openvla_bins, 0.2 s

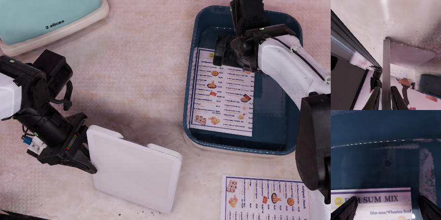R 183 -124 904, 7 -3 100, 98 18 -6, 85. L -140 104 728, 57 66 49, 32 -73 61, 14. Camera 808, 0 -38 -93

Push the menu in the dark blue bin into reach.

125 127 127 130 121 130 255 128 128 128 128 128 128 0
